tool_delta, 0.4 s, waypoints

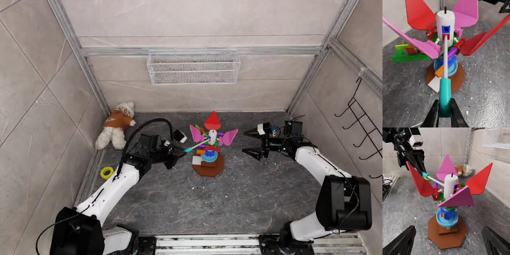R 232 659 472, -96 17 24, 24 -1 97, 86. L -37 683 434, 74 51 44, 53 -2 -85, 14. Camera 897, 0 77 64, 100 0 0

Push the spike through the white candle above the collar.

R500500500500500500499 L507504497502495499486
